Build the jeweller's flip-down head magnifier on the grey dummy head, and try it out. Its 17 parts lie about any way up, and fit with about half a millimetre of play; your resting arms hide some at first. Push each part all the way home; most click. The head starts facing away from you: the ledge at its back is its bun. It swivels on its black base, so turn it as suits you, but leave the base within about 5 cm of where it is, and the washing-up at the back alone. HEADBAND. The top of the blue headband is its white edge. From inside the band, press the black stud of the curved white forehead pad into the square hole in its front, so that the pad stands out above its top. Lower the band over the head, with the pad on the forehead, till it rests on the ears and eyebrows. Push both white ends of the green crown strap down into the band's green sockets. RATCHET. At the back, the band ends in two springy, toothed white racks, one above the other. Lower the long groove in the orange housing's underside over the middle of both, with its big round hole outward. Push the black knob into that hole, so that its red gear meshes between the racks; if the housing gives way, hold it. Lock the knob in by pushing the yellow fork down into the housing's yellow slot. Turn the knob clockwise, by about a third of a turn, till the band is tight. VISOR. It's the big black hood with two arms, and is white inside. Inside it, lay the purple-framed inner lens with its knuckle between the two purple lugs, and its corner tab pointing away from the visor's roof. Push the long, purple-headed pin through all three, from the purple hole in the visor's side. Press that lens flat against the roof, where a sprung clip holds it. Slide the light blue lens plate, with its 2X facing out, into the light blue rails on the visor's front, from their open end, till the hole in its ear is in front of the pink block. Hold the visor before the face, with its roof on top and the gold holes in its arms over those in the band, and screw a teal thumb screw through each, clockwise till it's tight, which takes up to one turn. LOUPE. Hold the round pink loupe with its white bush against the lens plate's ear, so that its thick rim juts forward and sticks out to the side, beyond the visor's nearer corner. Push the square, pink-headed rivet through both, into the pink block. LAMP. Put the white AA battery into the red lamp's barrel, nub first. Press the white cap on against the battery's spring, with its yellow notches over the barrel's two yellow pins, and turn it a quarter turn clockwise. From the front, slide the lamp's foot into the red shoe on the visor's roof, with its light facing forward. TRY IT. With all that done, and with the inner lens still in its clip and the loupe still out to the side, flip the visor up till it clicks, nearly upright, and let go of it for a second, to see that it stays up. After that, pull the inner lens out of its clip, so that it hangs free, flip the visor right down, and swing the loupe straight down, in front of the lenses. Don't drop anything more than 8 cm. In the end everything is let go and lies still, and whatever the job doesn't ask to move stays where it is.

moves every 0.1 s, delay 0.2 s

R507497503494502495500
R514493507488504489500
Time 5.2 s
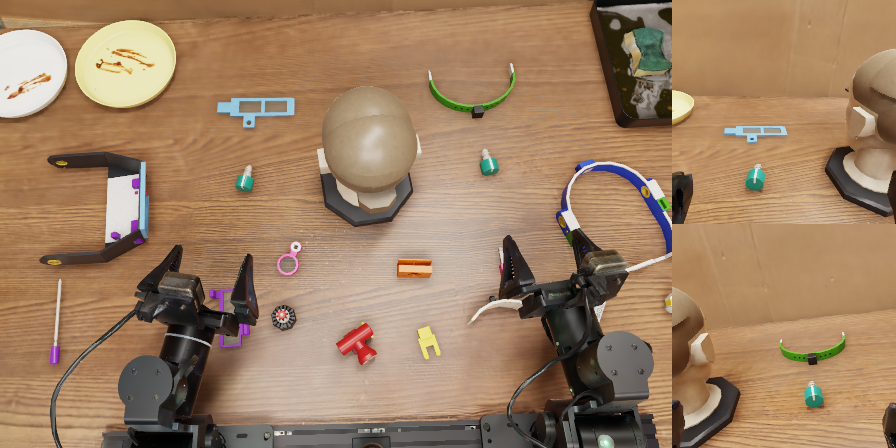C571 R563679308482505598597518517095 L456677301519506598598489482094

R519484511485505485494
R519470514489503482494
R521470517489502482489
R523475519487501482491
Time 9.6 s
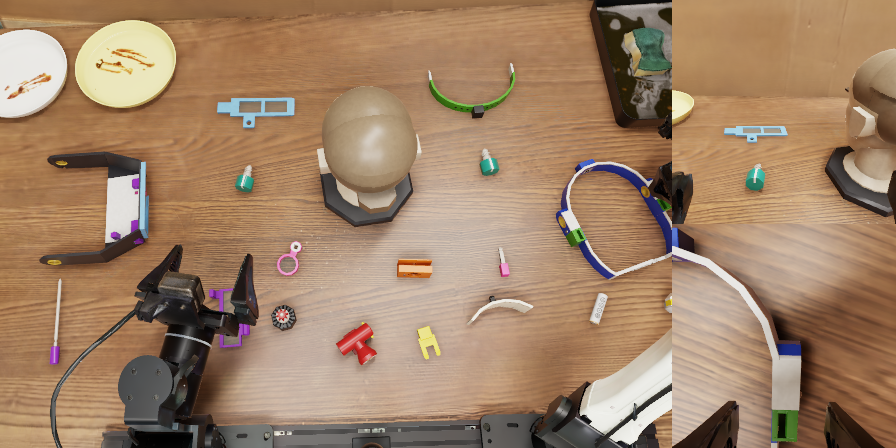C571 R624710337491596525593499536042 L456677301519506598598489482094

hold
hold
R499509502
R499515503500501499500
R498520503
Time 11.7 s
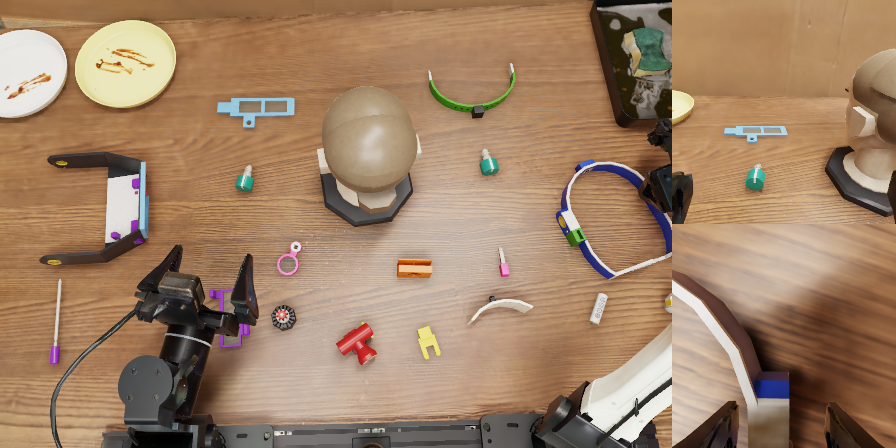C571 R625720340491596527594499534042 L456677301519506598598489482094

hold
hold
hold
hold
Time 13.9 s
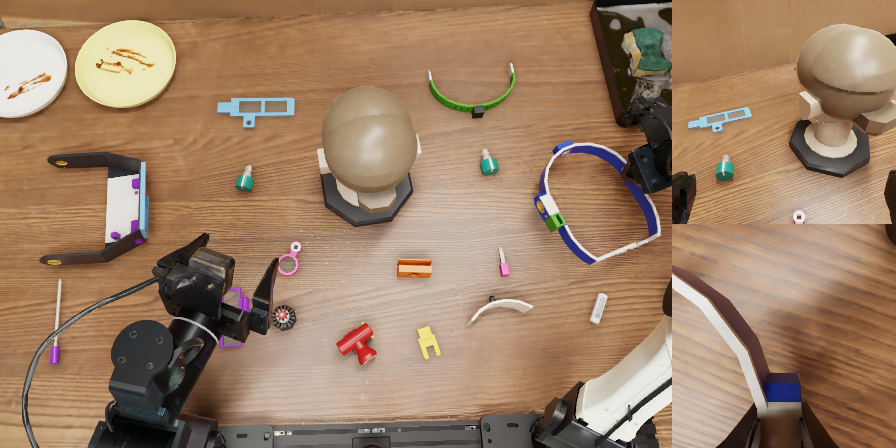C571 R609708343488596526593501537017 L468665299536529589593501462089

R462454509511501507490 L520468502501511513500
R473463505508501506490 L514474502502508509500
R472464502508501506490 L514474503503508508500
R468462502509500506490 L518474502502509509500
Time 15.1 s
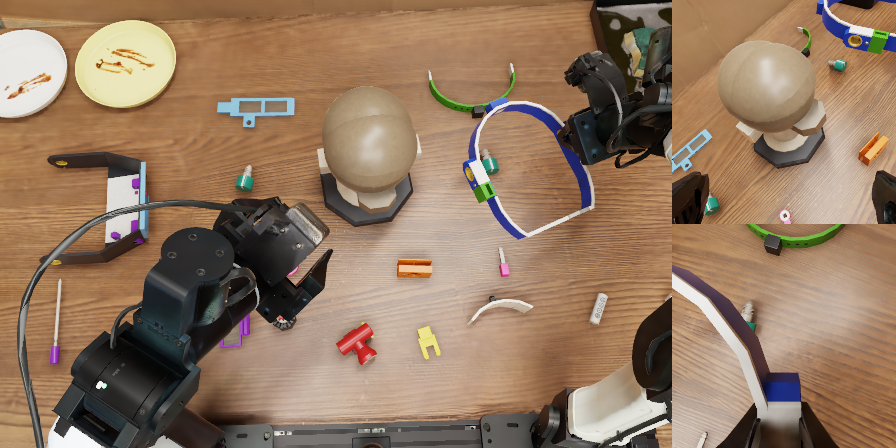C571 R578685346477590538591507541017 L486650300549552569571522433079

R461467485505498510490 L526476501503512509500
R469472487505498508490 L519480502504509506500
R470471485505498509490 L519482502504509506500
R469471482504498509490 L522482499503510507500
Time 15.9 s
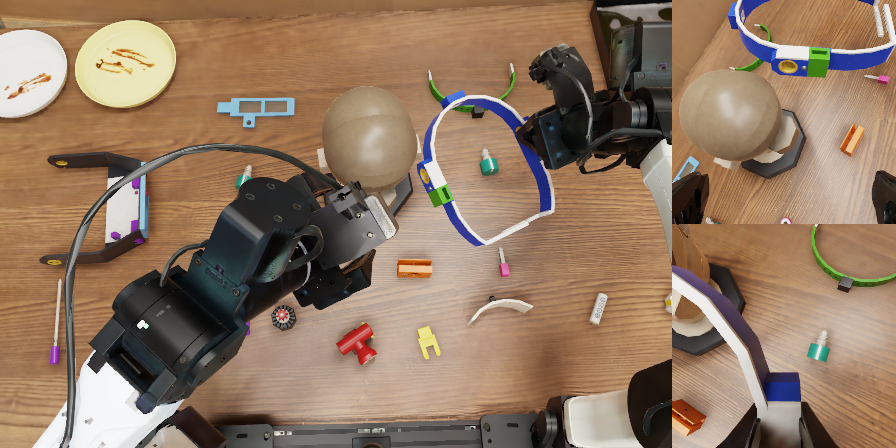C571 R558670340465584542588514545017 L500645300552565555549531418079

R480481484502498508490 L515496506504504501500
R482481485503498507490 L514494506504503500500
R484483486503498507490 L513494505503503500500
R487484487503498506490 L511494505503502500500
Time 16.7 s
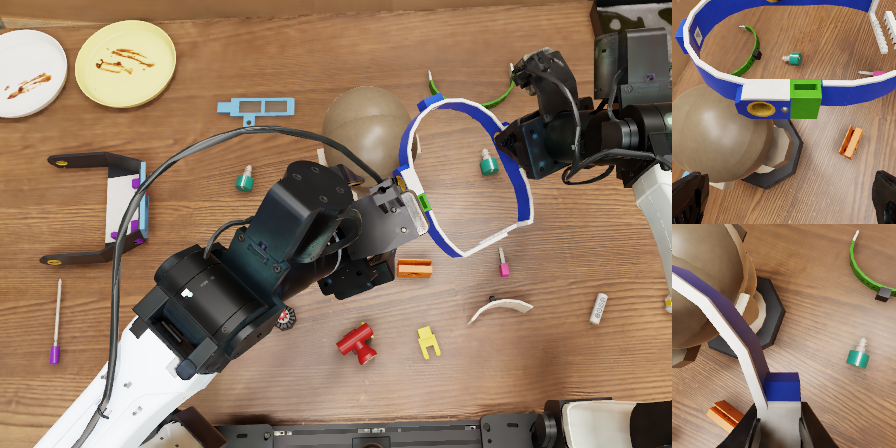C571 R549665335459581542586520547017 L506648303552568552542533415079

R491485490503499505490 L509490504503502499500
R493488491503499505490 L507488503504502498500
R495490493503499504490 L506487502504501498500
R496490493502499504490 L506487502504501498500
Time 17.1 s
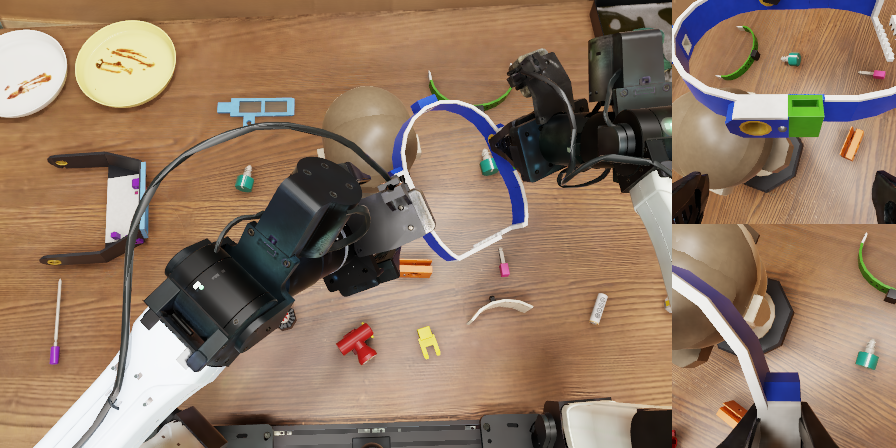C571 R547664333458580542586521547017 L508649304551569552540534415079

R496489494503498504490 L505487501503501498500
R496489494503498504490 L505487501503501498500
R497491495503499503490 L504490501503501498500
R498494497 L503495501
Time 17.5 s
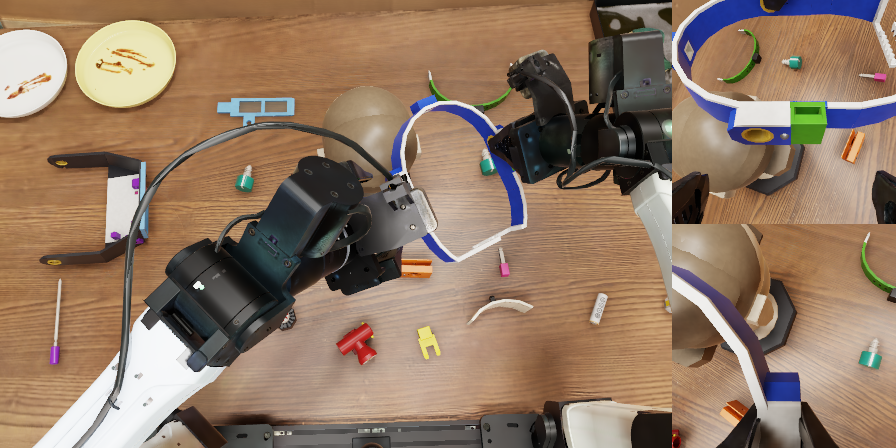C571 R546663333456580542585522548017 L508648304552567552540534415079

L501498501
hold
R501501501
R501501501
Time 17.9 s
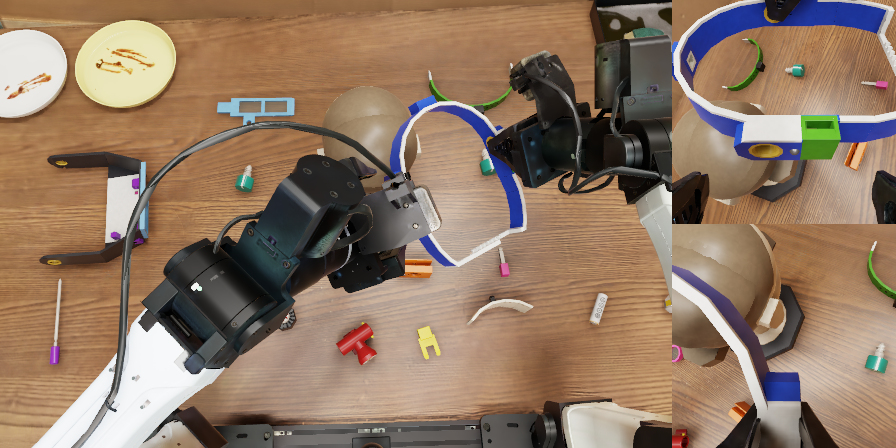C571 R546661331454578543584523549017 L509646304553566553540536416079

hold
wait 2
L504504504
L506507507
L507511507
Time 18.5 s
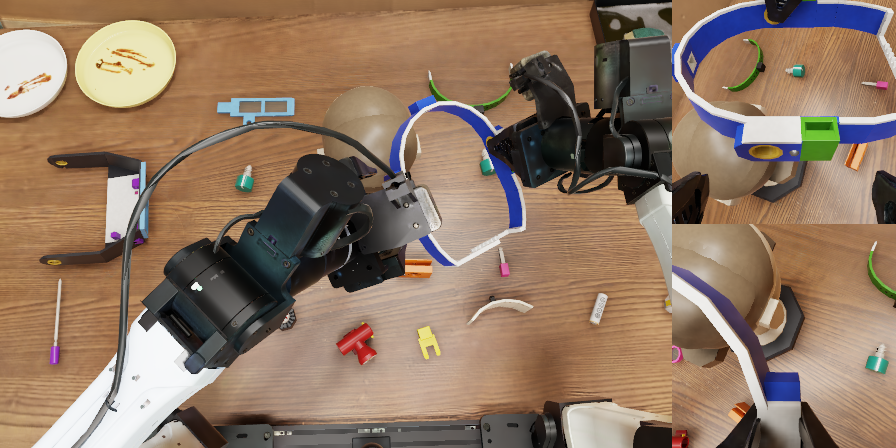C571 R546661331454578543584523549017 L509646304554565553540536416079

L505513506
L504514504498500502500
L503515504497500502500
L503516504497500502500
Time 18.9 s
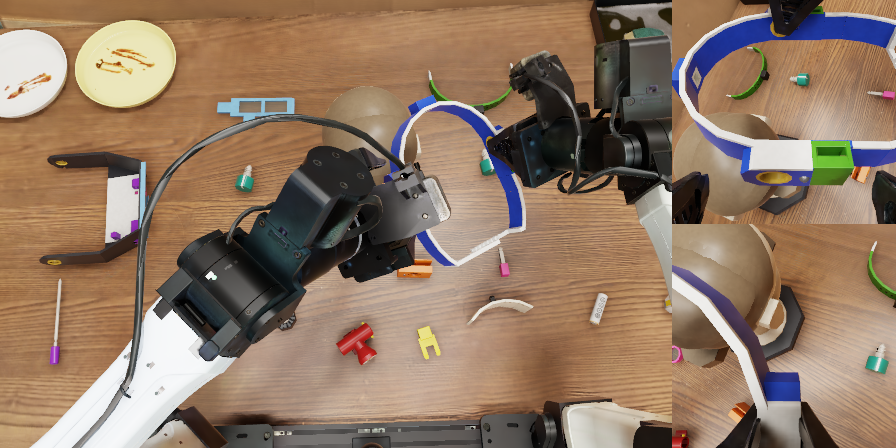C571 R546661331454578543584523549017 L512646307555564554541537416079

L503515504498500502500
L501514502498500502500
L499514500497500502500
L498514499497500502500
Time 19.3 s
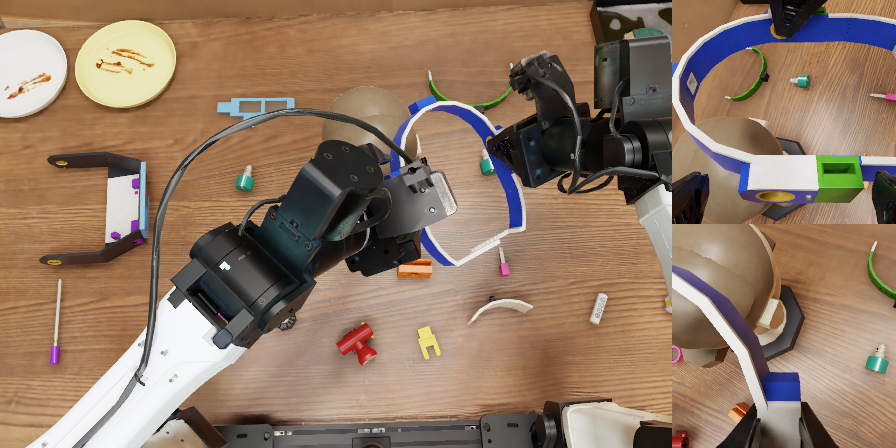C571 R546661331454578543584523549017 L514648309554564554540536416079

L498513499497499502500
L498513499497499502500
L498513499497500502500
L498513499497500502500
L498513499497500502500
L498509499
L498505500
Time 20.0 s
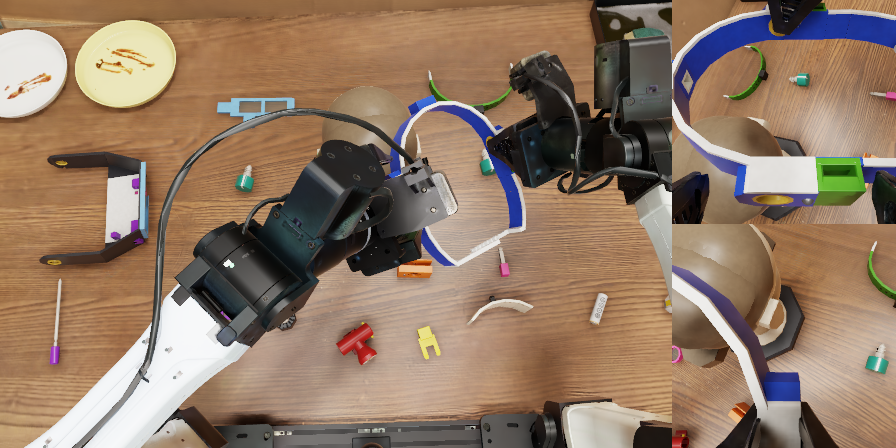C571 R546661331454578543584523549017 L514649309554565554540536416079

L499502500
hold
hold
hold
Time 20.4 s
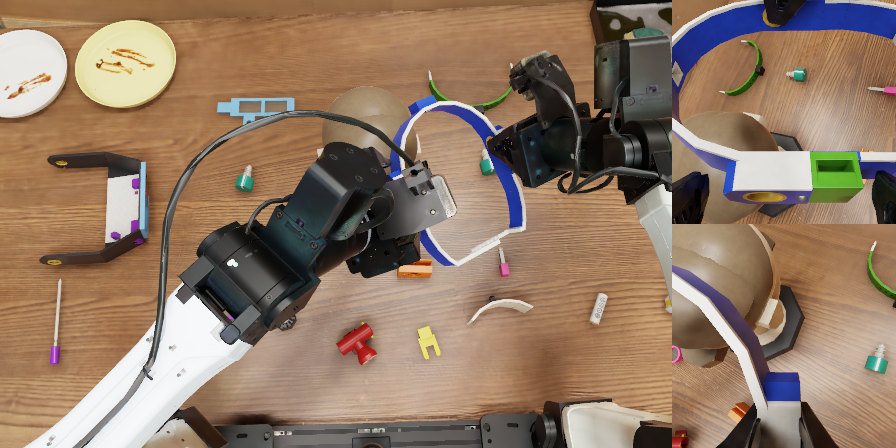C571 R546661332454578543584523549017 L514651309553566553540536415079

L499501500500499500460
L499501500500500500460
L499500500500500500460
L500500500500500500460
L500500499500500500460
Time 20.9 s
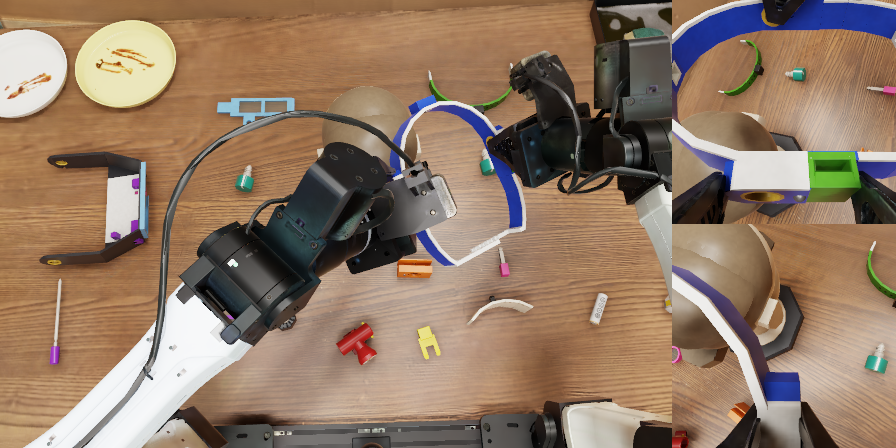C571 R546661332454578543584523549017 L514651309553566553540535415060

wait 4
R500500500500500500515
R500500500500500500515
R500500500500500500512
L501495501
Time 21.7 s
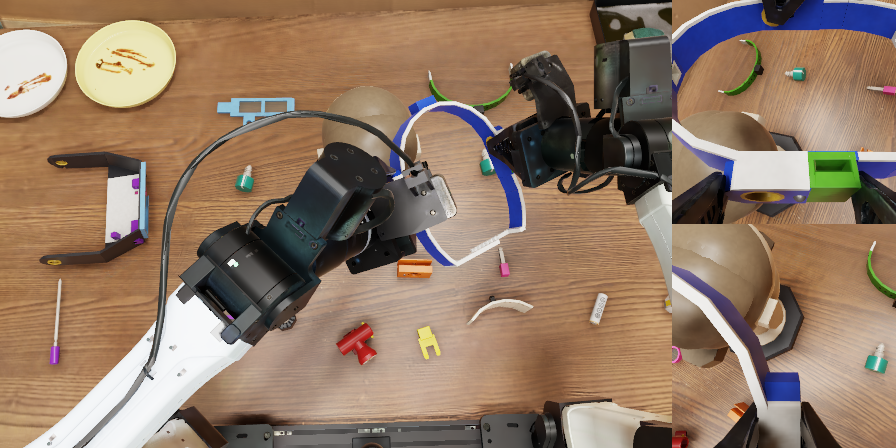C571 R546661332454578543584523549018 L514651309553566553540535415060

L501494502
L501494501
R503495498 L501494501
R506491495 L501494501
R511480489 L501494501
R516467487 L501494501
R511467493505498500500 L501495501
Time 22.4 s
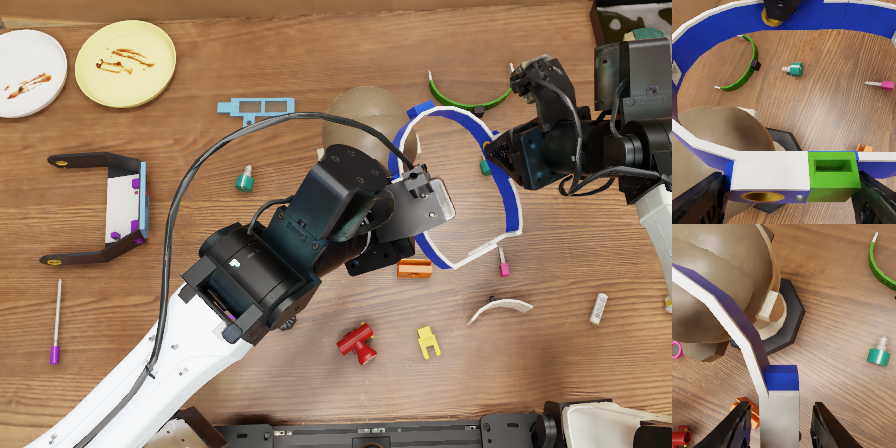C571 R546662330455579542585524548030 L513652308552568552539535415060

R503475499506497500500 L501495501
R499487501504497500500 L501495501
R499493501502498501500 L501495501
R499493501502498501500 L500495501
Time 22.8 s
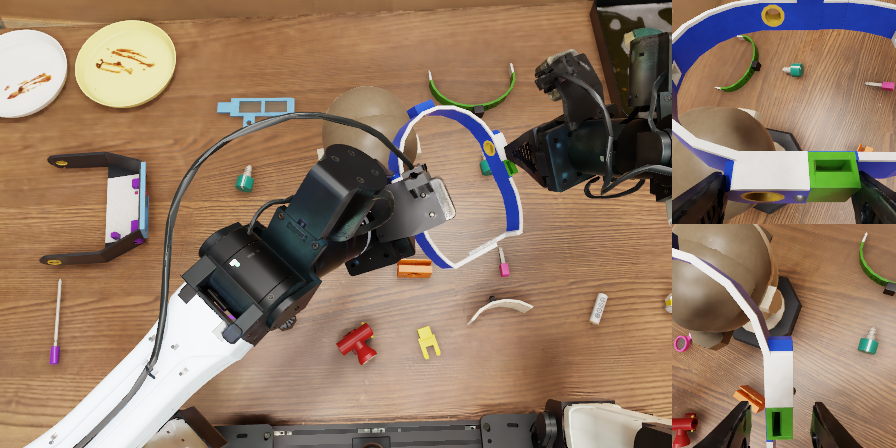C571 R550655327455579542585523547030 L514652308553567552539535415060

R499493501 L500497501
R500494501
R500497501
hold
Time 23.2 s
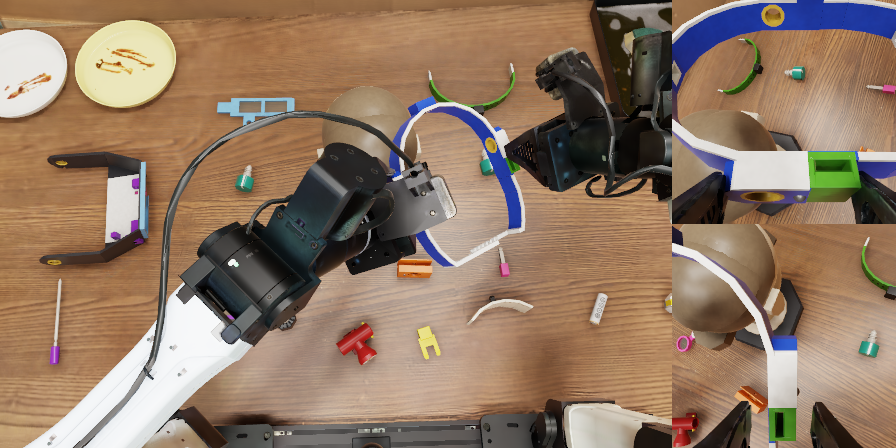C571 R550654327454578542584523548030 L514651309553567552540535415060

hold
hold
L489495499497504506490
L478490498494508512490
R503504494499496495500 L471491497492513514490
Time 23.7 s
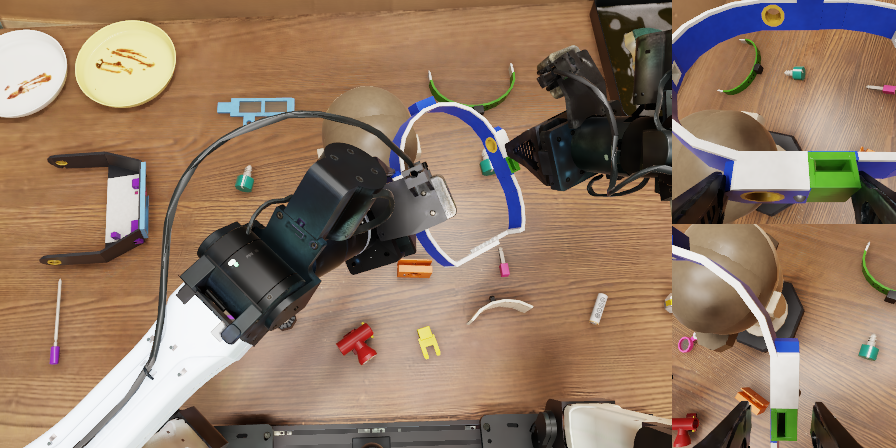C571 R550653327454578543584523549030 L513651308552568552539535415060

R506507487499492490500 L471496494491518513490
R506516486499487485500 L471508487488521511490
R506523487500484482500 L473513482486523508490
R506529487500483481500 L477520478485524504490
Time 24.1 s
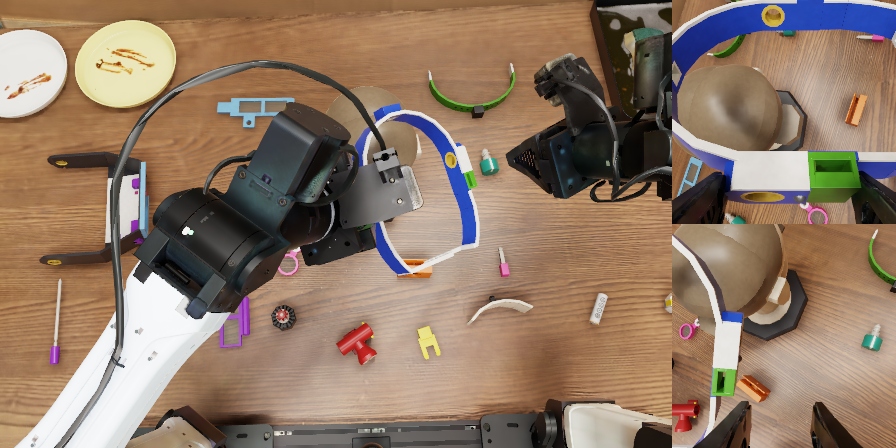C571 R550654324455580539582521553030 L501648307544580541529530409060

R505535484498483481500 L480523476485523500490
R505533484497486484500 L487522479488520497490
R506534481496485484500 L496517483491516497490
R506536478496483483500 L503514486493512497490
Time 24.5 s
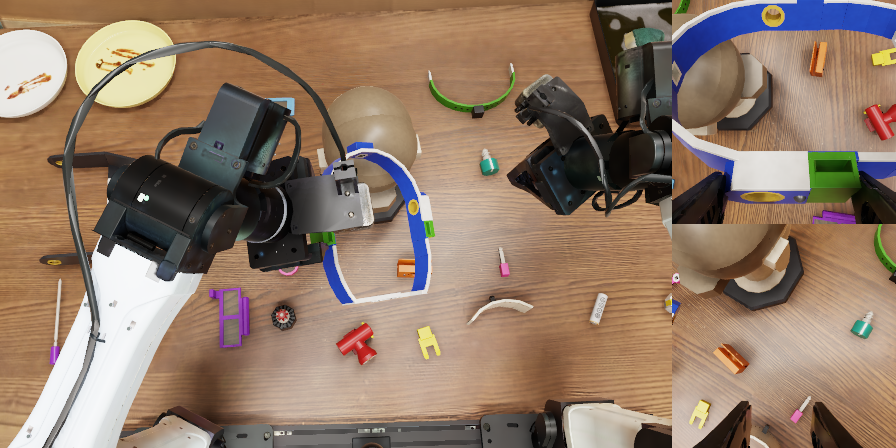C571 R552661321462587532575509565030 L490652302542588522512518402060

R507542474496480482500 L505512489494508497490
R508543473496479481500 L503512490493505498490
R510543473497478481500 L502512491493504498490
R511543474497478482500 L502512491493503499490
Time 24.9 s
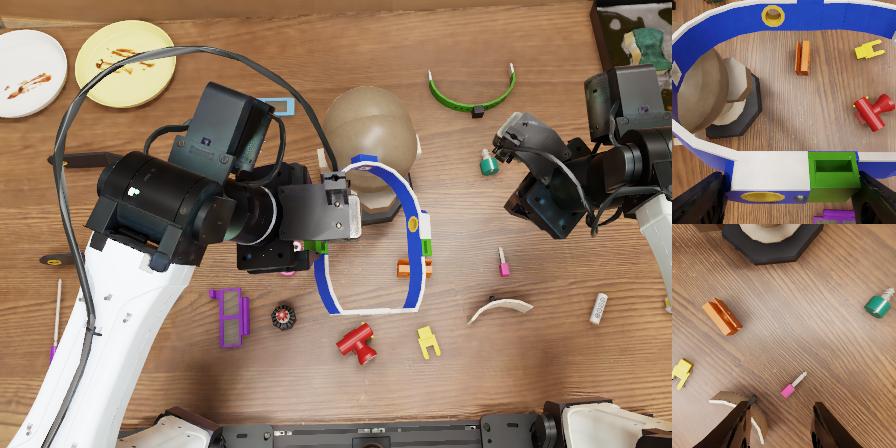C571 R553671315469593522564503577030 L489653300545588517504517402060

R510531481498484486500 L502510493494503499490
R510531481497484487500 L502506495496502499490
R510534479497482487500 L501504498
R508531479497485488500 L500502499
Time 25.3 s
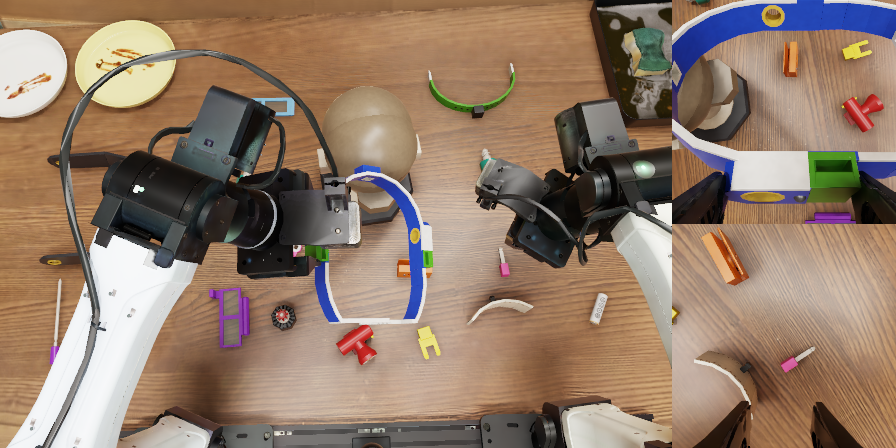C571 R555682309479597513548498588030 L489655299547588512502513401060

R509532478497484488500
R510531478497485489500
R511532476496485489500
R510529479496486490500
